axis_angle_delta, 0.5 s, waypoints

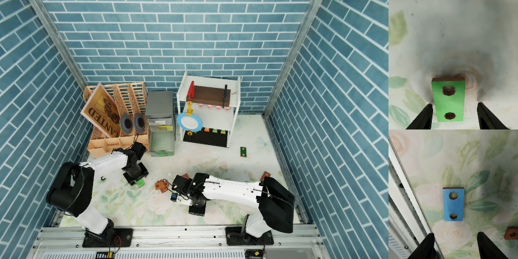R 106 -84 69, 1 -1 -100, 98 -17 1, 54. L 259 213 19, 2 -2 -100, 64 -77 2, 55. Camera -128 -60 894, 64 -1 -77, -1 -100 1

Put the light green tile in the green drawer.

right position: -0.1 0.0 0.0; rotation: -0.15 0.99 0.02 0.7; gripper: 5.4
left position: -0.4 0.3 -0.6; rotation: 0.68 0.54 -0.50 0.7; gripper: 5.0
